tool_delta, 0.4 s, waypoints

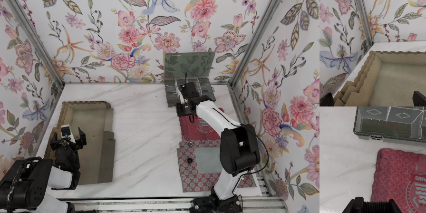R 134 762 559, -11 86 50, 98 0 21, 40. L -416 761 423, -41 8 91, 90 20 39, 95. Camera 900, 2 79 61, 100 -2 0

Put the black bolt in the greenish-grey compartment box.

R602527579499489512495 L500500500
